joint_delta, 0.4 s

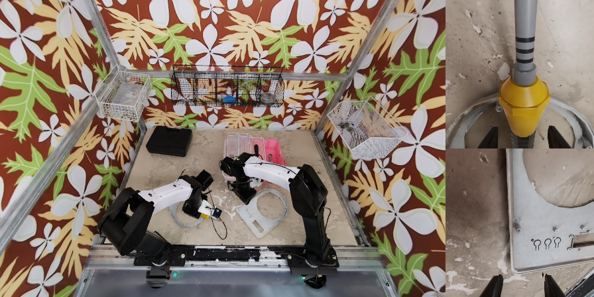R joints 48 117 92 -75 -2 101, 220 -41 72, -15 -11 -98, -79 -59 19, 35. L joints -36 84 43 -48 4 76, 174 166 37, -4 -6 -100, -92 38 2, 45. Camera -127 65 865, 63 -1 -77, 0 -100 1

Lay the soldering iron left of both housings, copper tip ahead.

R500500502500500500499 L508502484523504505501
